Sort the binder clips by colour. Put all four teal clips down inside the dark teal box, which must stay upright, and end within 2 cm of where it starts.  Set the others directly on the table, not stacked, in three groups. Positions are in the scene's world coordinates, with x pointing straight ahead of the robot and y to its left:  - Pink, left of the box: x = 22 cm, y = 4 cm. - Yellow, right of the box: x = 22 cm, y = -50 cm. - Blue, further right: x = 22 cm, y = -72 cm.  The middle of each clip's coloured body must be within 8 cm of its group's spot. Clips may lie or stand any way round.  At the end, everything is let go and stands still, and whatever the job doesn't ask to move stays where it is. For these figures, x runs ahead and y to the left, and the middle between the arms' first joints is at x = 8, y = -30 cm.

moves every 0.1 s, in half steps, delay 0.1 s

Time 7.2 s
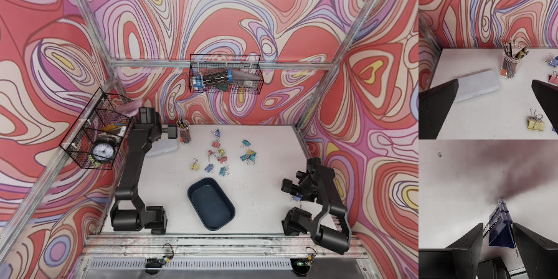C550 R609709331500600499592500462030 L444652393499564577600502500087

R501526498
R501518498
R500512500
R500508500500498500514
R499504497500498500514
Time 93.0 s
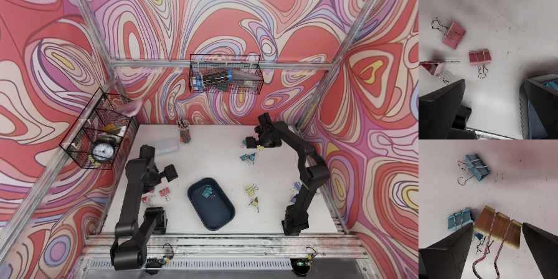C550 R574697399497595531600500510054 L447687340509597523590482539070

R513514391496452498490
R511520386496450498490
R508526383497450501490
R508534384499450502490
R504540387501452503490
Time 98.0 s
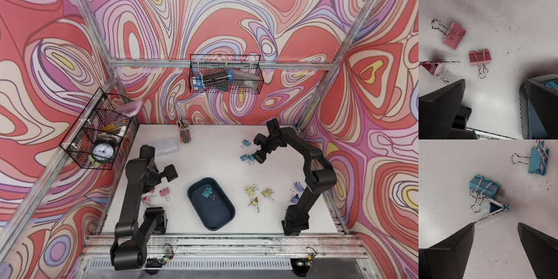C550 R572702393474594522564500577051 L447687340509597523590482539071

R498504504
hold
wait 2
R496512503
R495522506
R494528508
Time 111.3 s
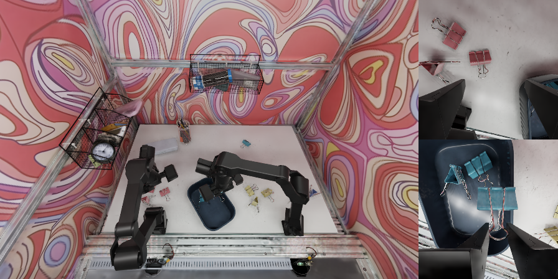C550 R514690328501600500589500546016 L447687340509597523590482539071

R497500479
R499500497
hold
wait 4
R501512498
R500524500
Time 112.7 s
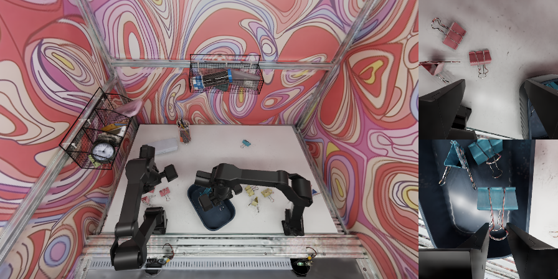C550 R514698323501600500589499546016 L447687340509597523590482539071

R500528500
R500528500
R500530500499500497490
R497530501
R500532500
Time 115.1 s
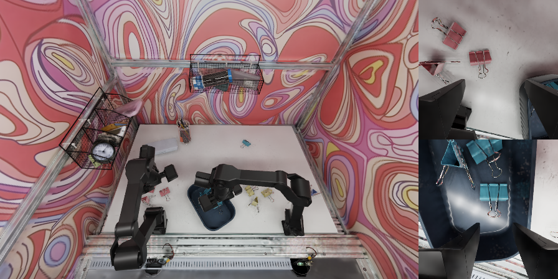C550 R514698323502600500589499545038 L447687340509597523590482539071

R488500607509532504500
R493500658514548504500
R512502697519560502500
R542504727523568502500
R578506739524572500500
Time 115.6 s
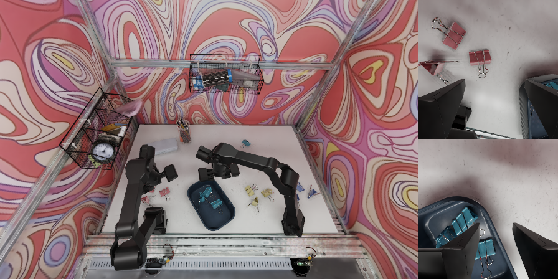C550 R514699358501599511600498509038 L447687340509597523590482539071

R614510738522574499500
R639510717523572498500
R655512687521566497500
R648510646517554497500
R624510604512542497500
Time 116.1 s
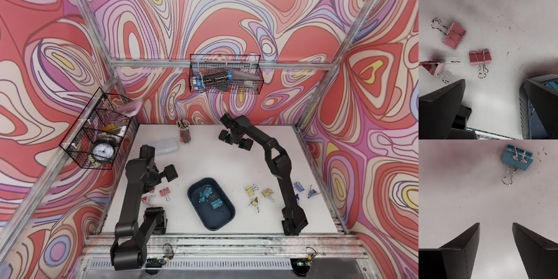C550 R545702411514596526587500451038 L447687340509597523590482539071

R579506559508526497500
R530504521503510499500
R505500504
hold
hold
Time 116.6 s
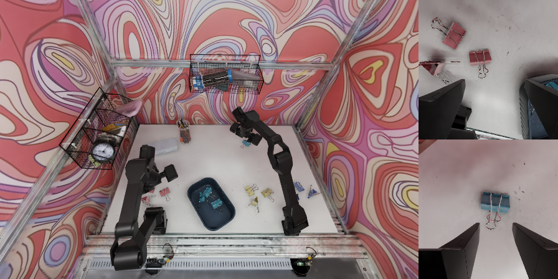C550 R559703422520594527578502438038 L447687340509597523590482539071

hold
R503512504
R505522509
R505528509
R505528509
R505528509499498497500
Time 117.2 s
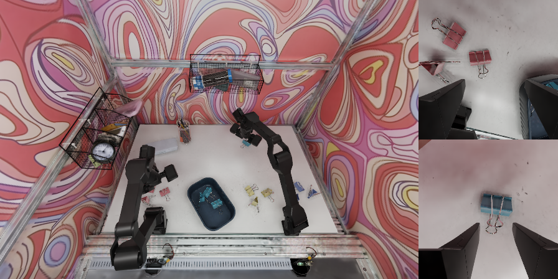C550 R559707423520594528578502438038 L447687340509597523590482539071

R506528507
R505518504
R501508503500500500462
R499500502500500500462
R502500501500500500477
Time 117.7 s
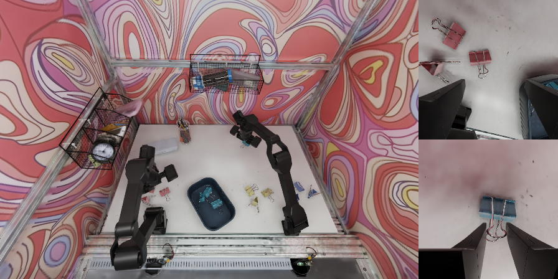C550 R560711424520594527579501438020 L447687340509597523590482539071

R501502498500500500484
R501502498500500500484
R500500500500500500484
R491454487
R480408471
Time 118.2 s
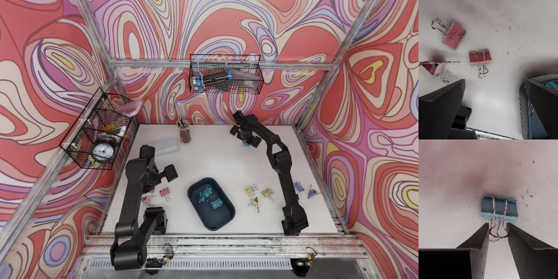C550 R560710424520594527579501438017 L447687340509597523590482539071

R483426479
R493474492
R502504501
hold
hold
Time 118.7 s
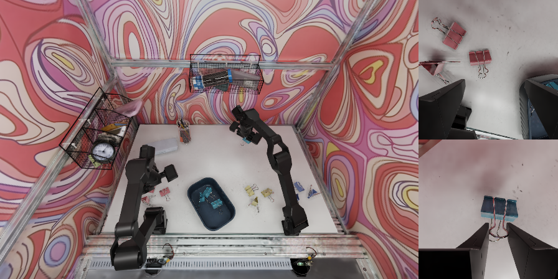C550 R558700421520594527579501438017 L447687340509597523590482539071

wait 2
R487496494500494500490
R455492474498480499490
R416482448497460501490
R379476415495438502490
R359470381495420502490
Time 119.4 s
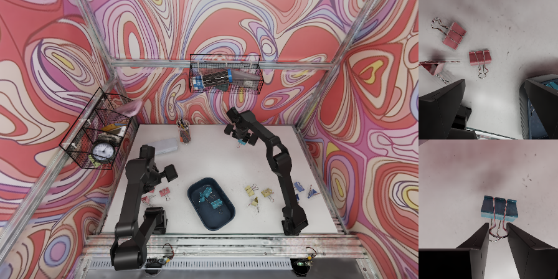C550 R547697414515594529589500454017 L447687340509597523590482539071

R352470349496408500490
R357474319497400501490
R375476294497392501490
R402482280499390502490
R432486276501390503490
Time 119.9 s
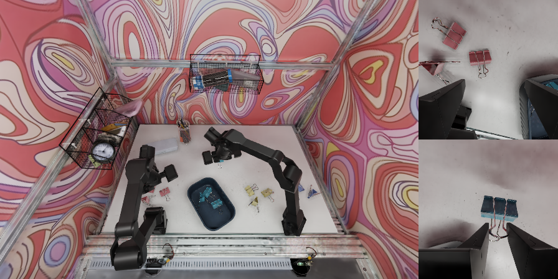C550 R513690371488596527593501537017 L447687340509597523590482539071

R462496284504394502490
R488502303504402502490
R509504330503414504490
R519506361502428505490
R521508399502446505490
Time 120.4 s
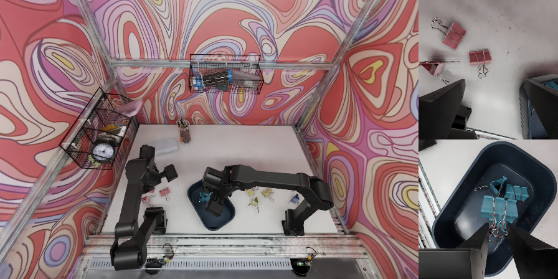C550 R507689322469595509534502594017 L447687340509597523590482539071

R514506441501468503490
R506502478500488500490
R500500496
hold
hold
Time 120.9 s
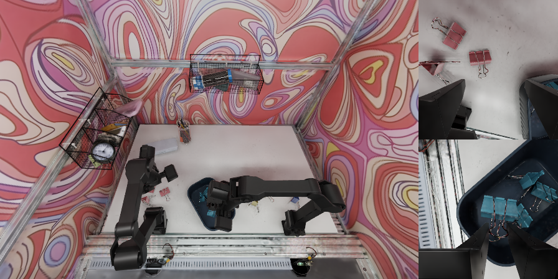C550 R510690311467594504515501599017 L447687340509597523590482539071

hold
R500512500
R500524500
R500530500
R500530500
R500530500
R500530500
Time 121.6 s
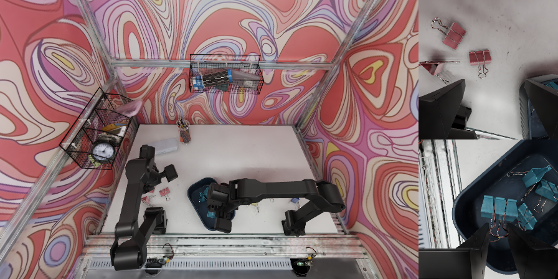C550 R510696311466594504515502599017 L447687340509597523590482539071

R500528500502498501490
R500528500
R500530500
R500530500
R500532500
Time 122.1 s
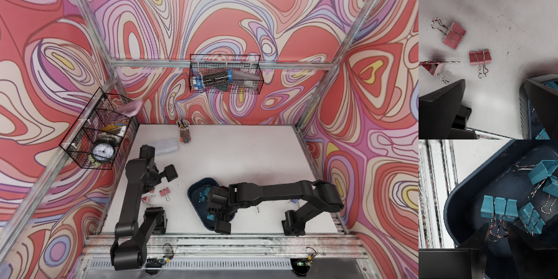C550 R510703311466594504514501599017 L447687340509597523590482539071

R500532500
R500532500
R500528500
R502518501500500500521
R502504501500500500521
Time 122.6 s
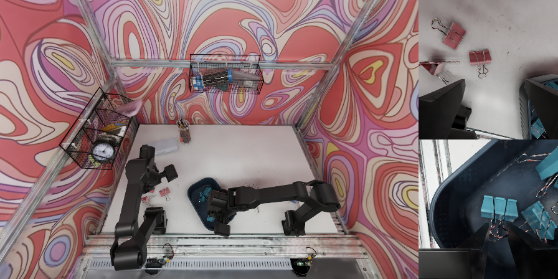C550 R510710311466594504514501599017 L447687340509597523590482539071

R501500503501500498519
R500500500
hold
hold
hold
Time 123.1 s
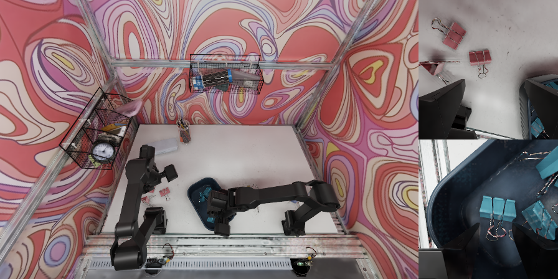C550 R510710311466594504514501599037 L447687340509597523590482539071

hold
R500450500
R502402501
R501378498499500502533
R502384501500500500533
R500432500500500500520
R501478498
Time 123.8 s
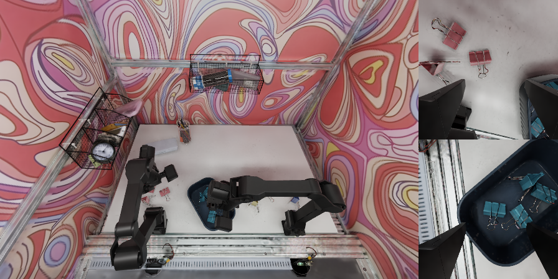C550 R510688311466594504514501599071 L447687340509597523590482539071

hold
hold
hold
hold
hold
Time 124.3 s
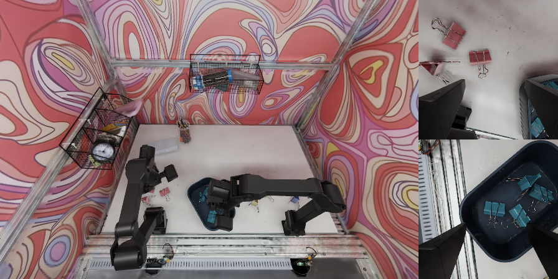C550 R510687311466594504514501599071 L447687340509597523590482539071

hold
hold
hold
hold
hold
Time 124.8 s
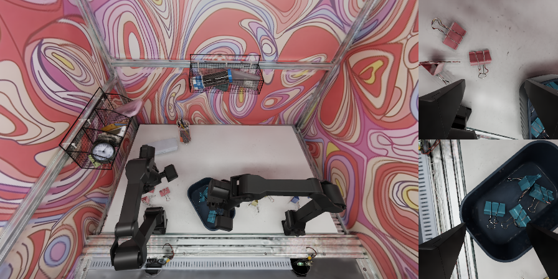C550 R510687311466594504514501599071 L447687340509597523590482539071

hold
hold
hold
hold
hold
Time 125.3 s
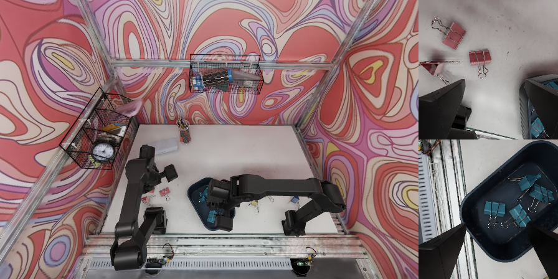C550 R510687311466594504514501599071 L447687340509597523590482539071

done
